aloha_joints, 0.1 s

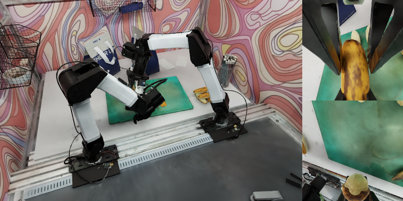R joints 47 120 106 -68 -27 49, 244 62 118, -25 40 -88, -7 -92 -39, 30. L joints -75 91 37 -12 -67 -39, 218 79 85, 93 8 -37, -8 -92 -39, 24. Camera -475 210 709, 70 -23 -67, -32 -95 -1
[-1.314, 1.581, 0.642, -0.207, -1.164, -0.678, 0.26, 0.815, 2.093, 1.845, -1.188, -0.465, 0.861, 0.32]

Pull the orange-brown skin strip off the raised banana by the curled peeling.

[-1.314, 1.581, 0.642, -0.207, -1.164, -0.678, 0.25, 0.815, 2.093, 1.845, -1.188, -0.465, 0.862, 0.22]
